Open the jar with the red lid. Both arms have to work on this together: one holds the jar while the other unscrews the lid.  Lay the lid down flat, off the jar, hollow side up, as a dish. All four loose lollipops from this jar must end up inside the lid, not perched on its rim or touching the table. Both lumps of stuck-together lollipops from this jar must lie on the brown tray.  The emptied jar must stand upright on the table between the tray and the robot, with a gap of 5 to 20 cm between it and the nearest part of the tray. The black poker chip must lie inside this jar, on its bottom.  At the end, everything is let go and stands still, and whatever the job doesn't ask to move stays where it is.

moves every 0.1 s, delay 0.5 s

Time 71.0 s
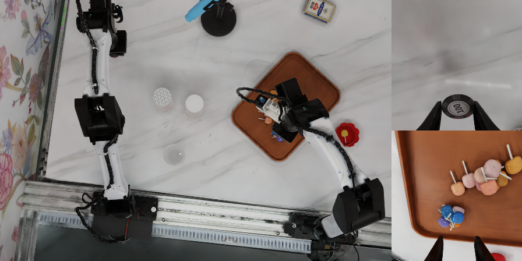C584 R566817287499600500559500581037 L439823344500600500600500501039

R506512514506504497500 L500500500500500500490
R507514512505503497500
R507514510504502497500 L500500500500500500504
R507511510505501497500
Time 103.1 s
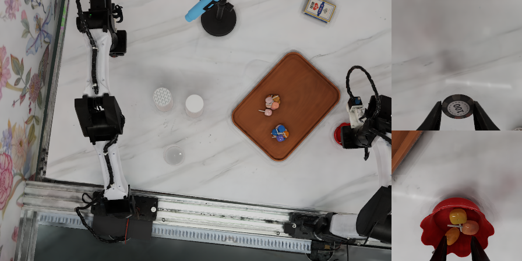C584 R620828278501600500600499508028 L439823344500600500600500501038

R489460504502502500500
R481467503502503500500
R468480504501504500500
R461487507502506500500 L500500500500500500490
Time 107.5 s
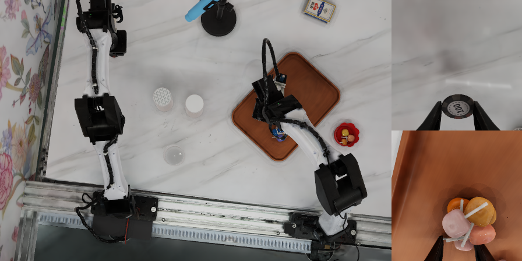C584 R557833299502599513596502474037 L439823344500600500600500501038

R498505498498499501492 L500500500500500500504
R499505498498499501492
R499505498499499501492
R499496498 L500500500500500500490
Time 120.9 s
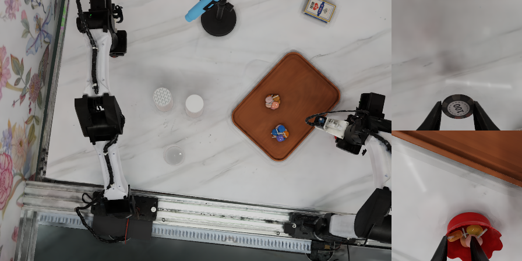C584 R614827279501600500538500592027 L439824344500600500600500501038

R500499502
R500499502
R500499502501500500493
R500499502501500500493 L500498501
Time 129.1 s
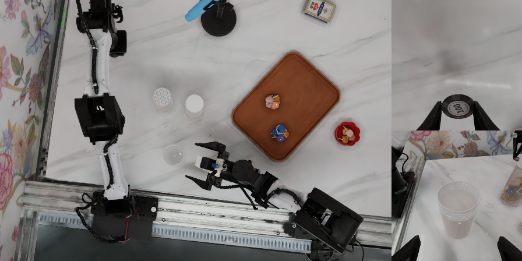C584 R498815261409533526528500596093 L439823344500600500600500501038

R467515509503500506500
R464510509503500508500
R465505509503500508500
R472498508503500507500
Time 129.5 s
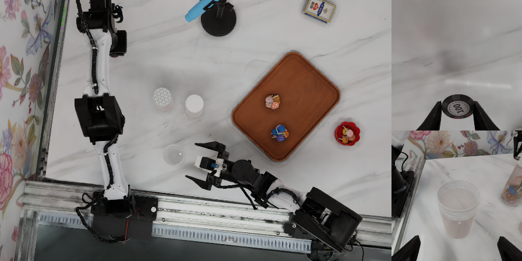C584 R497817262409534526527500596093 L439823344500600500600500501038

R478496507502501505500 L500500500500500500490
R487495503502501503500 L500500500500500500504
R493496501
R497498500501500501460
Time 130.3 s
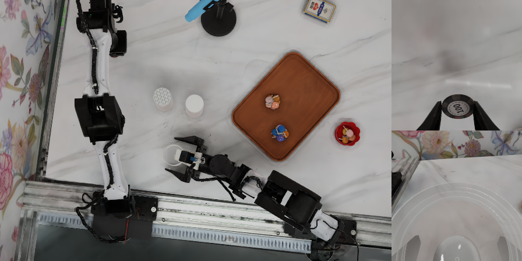C584 R482826266408528526527500596093 L439823344500600500600500501038

R499499500500500500460
R499493500
R500488500
R500481500
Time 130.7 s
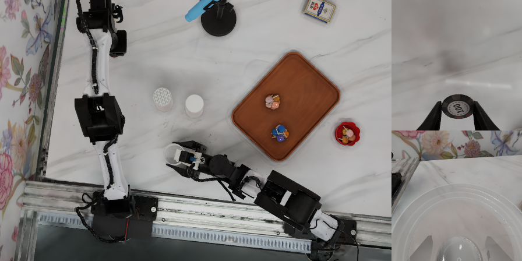C584 R482826266408528526527500596063 L439823344500600500600500501038

R501473499
R500470500
R500472500
R501483499
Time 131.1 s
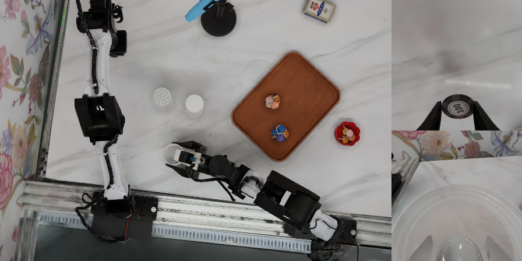C584 R481826266408527527527500596063 L439823344500600500600500501038

R501490499
R501492500
R501490500
R501488500
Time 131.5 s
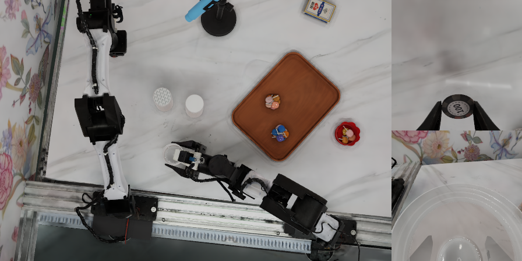C584 R481820266407527527527500596063 L439823344500600500600500501038

R501488500
R500489500
R501493500 L500500500500500500490
L500500500500500500504
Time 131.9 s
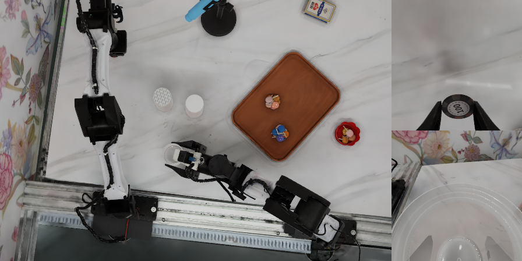C584 R481820266408529526527500596063 L439823344500600500600500501038

R501502500
R501502500
L500500500500500500490
hold
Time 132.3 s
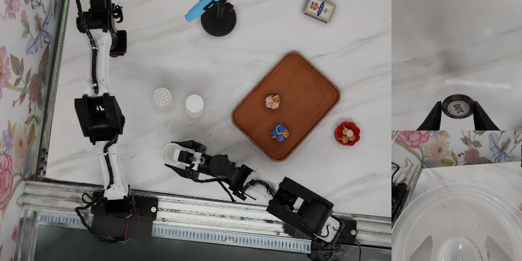C584 R481817266407527527527500596063 L439823344500600500600500501038

L500500500500500500504
R508497503503500499490 L506493495500498497500
R515493505506501497490 L511486490501495495500
R525488509509501495490 L519476483501492491500
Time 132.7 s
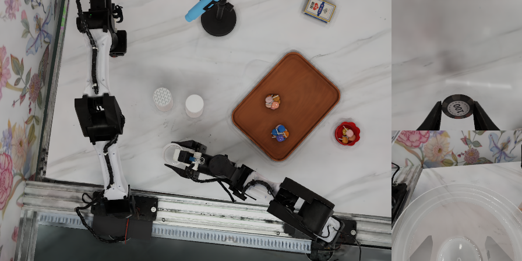C584 R481817266408528526527500596063 L439823344500600500600500501038

R532484512511502493490 L526470478502490488500
R534485515512502492490 L530469478502489487500
R536489514513502491490 L532472477501488486500
R536493512513502489490 L533475477500487486490
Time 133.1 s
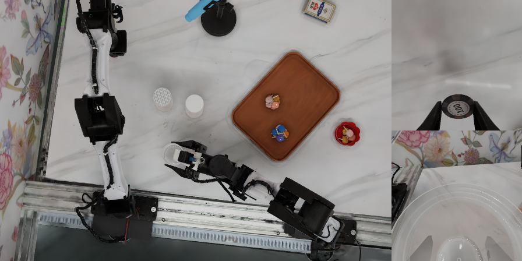C584 R482817266408528526527499596063 L439823344500600501600500502038

R538495512512502488490 L533476476500487485504
R528499509509501490490 L526484482499490488500
R527498510509501490490 L526482482500490488500
R529500511509501489490 L527482481499489487490
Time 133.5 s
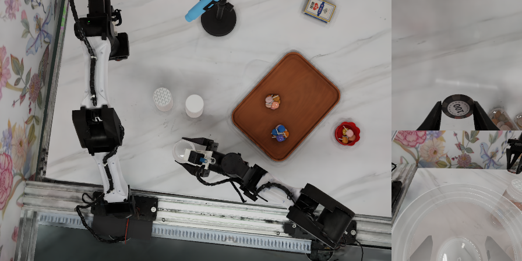C584 R490808270409527532530487595063 L444812338509600505599491511038

R535499513510502488490 L531479476499488485490
R527499510508501491490 L526482483500491488504
R524500510508500490490 L528482482500491487500
R525503512508501489490 L530483482499490486500
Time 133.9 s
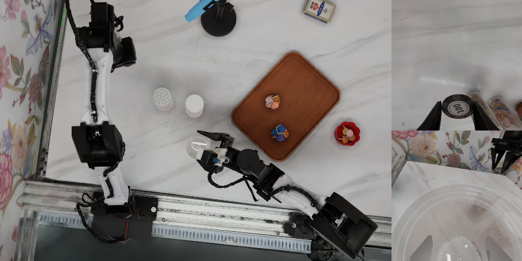C584 R500802274413529539531472591063 L452803332519598508596480522039

R530502517509502487490 L533483477498489485490
R523501513507501490490 L527487483498492487490
R520503516507501490490 L529486483499492486504
R518504520507502489490 L532488482498491485500
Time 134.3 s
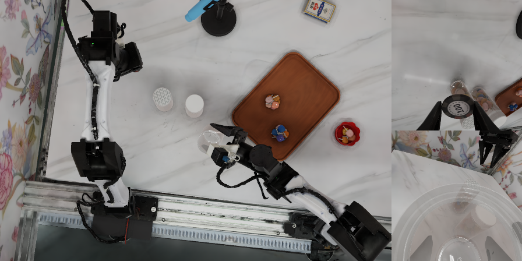C584 R509798279416530546532460586063 L459795326528595512590470531038

R521501527508504489490 L537488477497490484500
R515497523507503492490 L531490484498493486500
R511496525507503492490 L531491485498493485490
R509499529507504492490 L533495485497493484490
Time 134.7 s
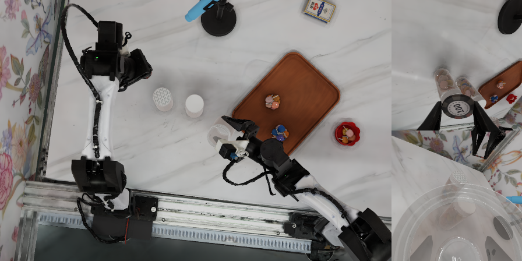C584 R517796284421533552531449580063 L467788320537592516583460538038

R510500535507506491490 L539497479495493482504
R509505529505505492490 L534496485497495485500
R508509525503505492490 L534493486497495484500
R508508523503505493490 L535494486497494484490
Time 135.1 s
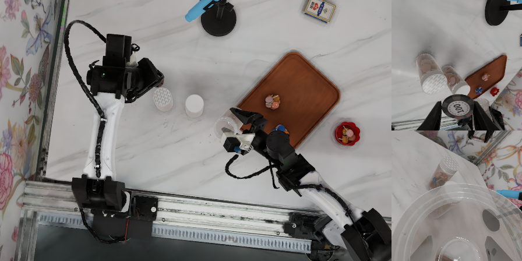C584 R523796290426536557529441575063 L476783313546587519574451545038

R507507527503505493490 L541496481496494482504
R507506523503504495490 L533496486497495485500
R506506520502504495490 L533493488498494484500
R505507517501503496490 L535492488497494483500
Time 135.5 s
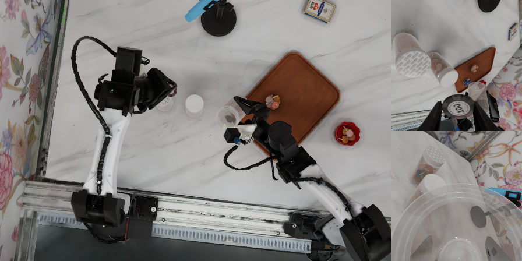C584 R526794298431536563528434569063 L486780306556581519565443551038

R503505518502503496490 L539494483496494482500
R503505515501503497490 L543493484497494481500
R503506511500502498490 L540495490498494482500
R502505508 L535496496498494484490
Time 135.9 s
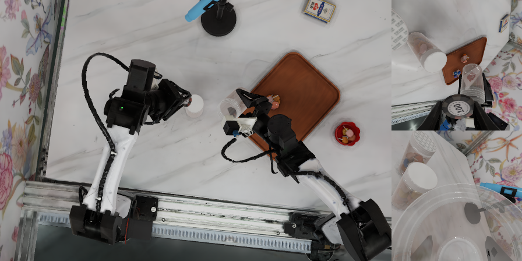C584 R527795304435537567527430566063 L496778299565573520554437556038

R501505507 L529501505499495488504
R501505507 L523504511500495491500
R501505507 L518507513501496494500
R501505506 L515510512501497496500
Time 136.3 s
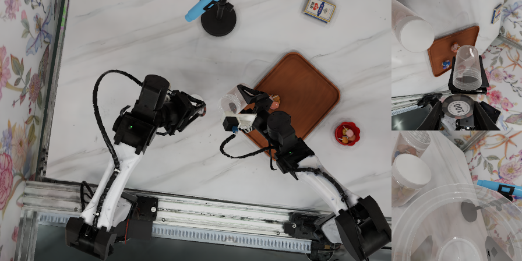C584 R528795307438537569527427564063 L506777292573564521542432560038

R500503503 L512511511500498497500
L510514510
L509515510
L509517510
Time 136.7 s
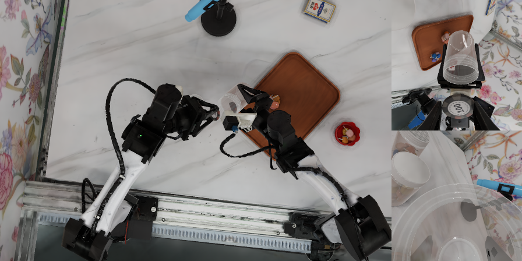C584 R528796308438538569527427563063 L514776290579556523532429563038

L509517510
L508516509
R498499499 L507515507
R498498499 L506515505
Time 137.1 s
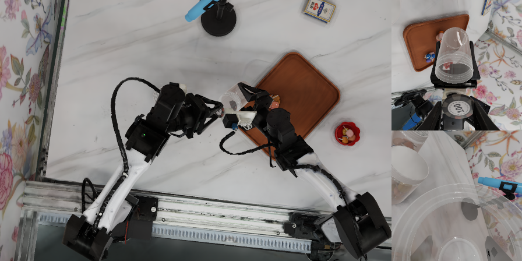C584 R529797309439539569526428564063 L517776292580554525529428564038

R498498499 L505514504
R498498499 L505514503500501501490
R498498499 L505514503
R498498499 L505514503500501501504
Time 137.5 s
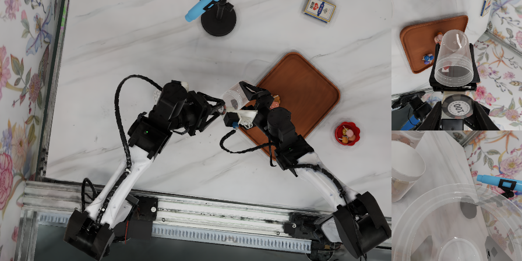C584 R530797310440539570527428563063 L518777294581553525528428564038

R497498499 L504513503
R496495498 L503511501
R494492498503498502490 L502507499500501501490
R493491498503497502490 L502505498
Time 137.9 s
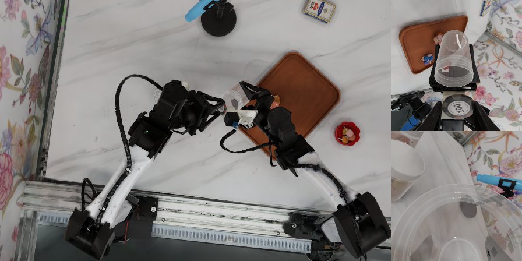C584 R530797310441539570527428563063 L518777294581553526528428563038

R493490498503497502490 L502504498499501501504
R493490498503497502490 L501504498
R493490498503497502490 L505508500
R493490498503497502490 L509511503499501501490
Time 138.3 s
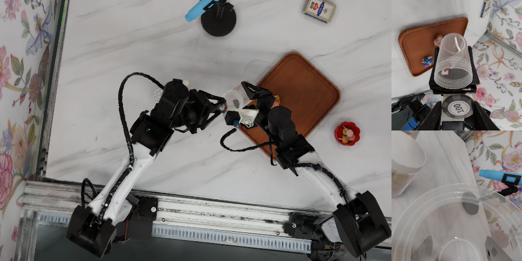C584 R532799310443542570527429565063 L519779295581553526527427563039

R492490498503497502490 L513515505
R490488497504496503490 L515518506499501501504
R486486496505495504490 L515517505
R482482494506493505490 L515517503
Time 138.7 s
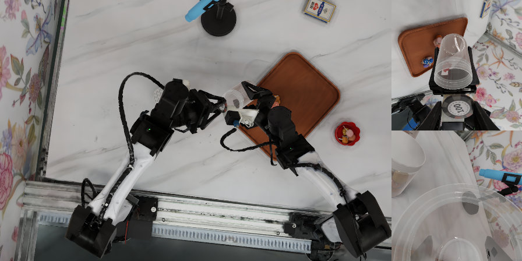C584 R532800310443542570527429565063 L519779296581553526527427563038

R478480492506491506490 L513513499498502501490
R476479491506490507490 L511510495498503500504
R474478490507489507490 L510508492497503500514
R473477490507489507490 L510507491497504500513
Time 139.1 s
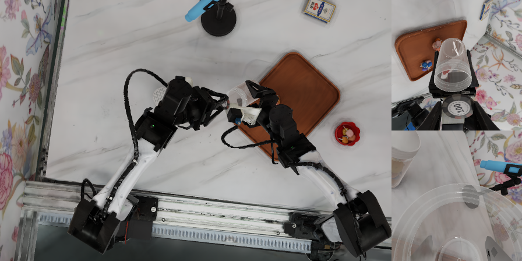C584 R535802311448545572528429565063 L521782299580553527527427562038

R477480491506491506490 L508505492497503500508
R498489500503498503490 L500499498
R508494506501503501490 L498498499
R508495506501503501490 L498498500
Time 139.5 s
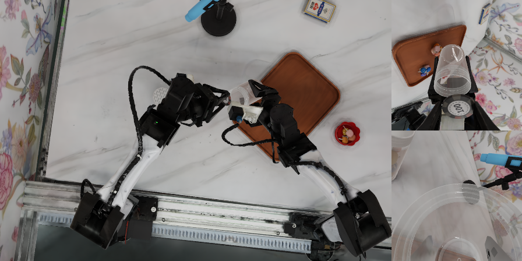C584 R536802312449546573528429565063 L522784301579554529527427562040

R507496505501503501490 L490494498
R507496505501503500490 L483490496
R507496504501503500490 L471484493
R506500503500503500490 L461480491
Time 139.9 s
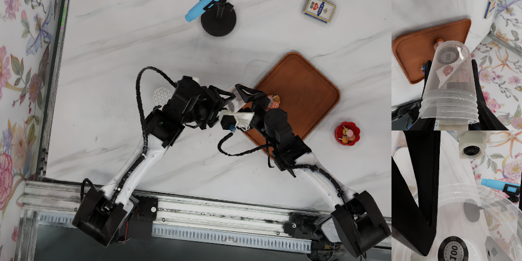C584 R527798308438540568524428565063 L525786298580554525529428563051

R506504503498504499490 L462483490
R505511496495501499490 L461485490
R503515488492498499490 L462484489500504501500
R502516485492497499490 L468483490501504500500
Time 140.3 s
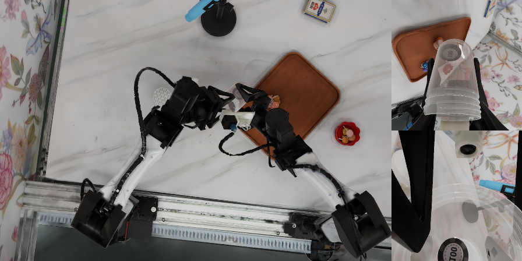C584 R527797308437538568525427564063 L524785298581553525528428563051

R503523471487492500490 L470478491503504500500
R503533457482488501490 L472475490504505499500
R503536461482489500490 L480478492504505499500
R502537457480487501490 L485480493504504499500
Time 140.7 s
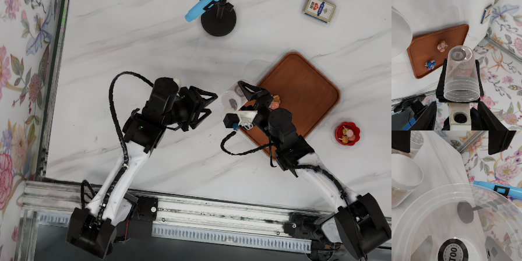C584 R528794309437535570528426562063 L511781297579555527527429565051

R501537453479485502490 L489483492503505499500
R502536455480486501490 L491483494503504498500
R501535451479485502490 L494484496504503498500
R501535448478483503490 L498486496504503498500
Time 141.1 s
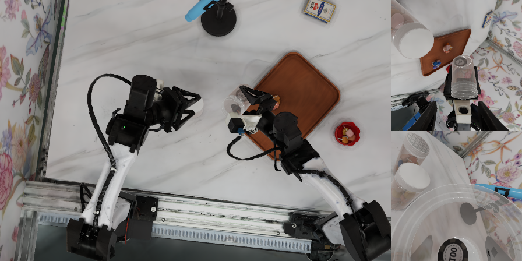C584 R529793304433535565528430566063 L501778296579556526527430566051

R502535452479485502490 L500486496504503498500
R502535449478484503490 L500486498504502498500
R501534445477483503490 L500486499504502498500
R502532450479485502490 L500487499504501498500
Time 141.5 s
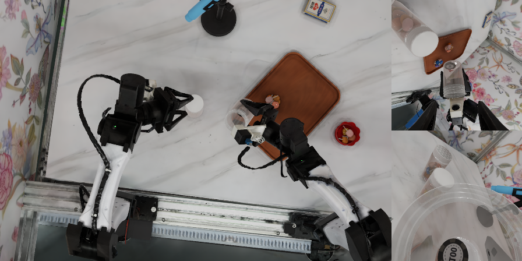C584 R530796295425538554524440576063 L497776295579556525529431566051

R502531448478484503490 L500491499503501499500
R503531445477483504490 L500495499
R504530450478485503490
R504530446477484503490
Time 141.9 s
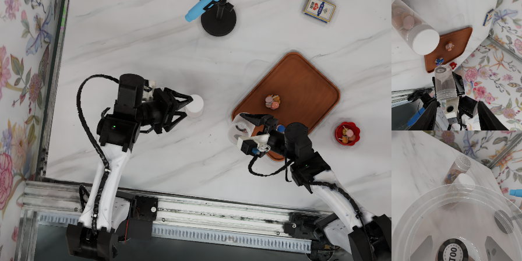C584 R531800284417539539517451585063 L497776294580556524529431566051

R504528443477483504490 L499502501
R505526448479485503490 L500502501
R505526447478485504490 L500502501
R505523447478484505490 L500502501
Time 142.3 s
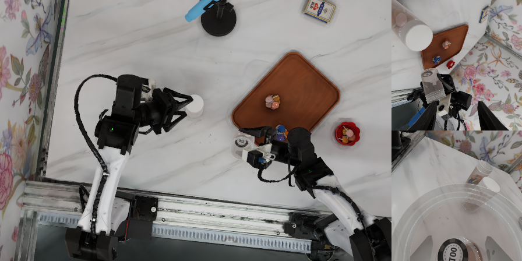C584 R531804273411539523508463593063 L497773294581554525529428563051

R505529448478484504490
R505533453480486503490 L500502501
R505529463483489502490 L500502501
R504526470487492501490
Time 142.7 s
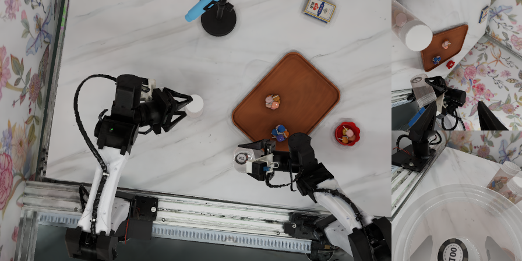C584 R532808262407536507498476597063 L497772294581554525529428563051

R503523477490493501490
R503525479491494500490
R503525479490495499490
R504520479491495499490
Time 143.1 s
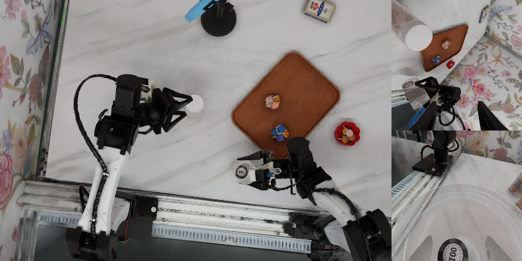C584 R533814252406532493489488599063 L497772294581554525529428563051

R504518480492496499490
R504519481491496499490
R505522480490496498490
R505523480490496498490
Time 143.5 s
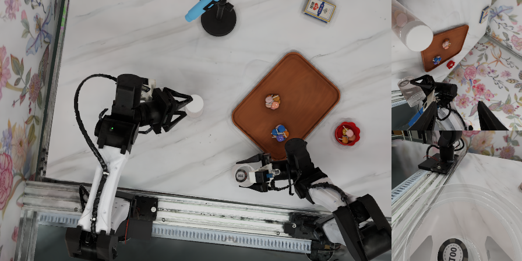C584 R533818250405530489486491599063 L497773294580554524529428563051

R505519479490496498490
R505516479490496498490
R505513479490496498490
R505513479490496498490
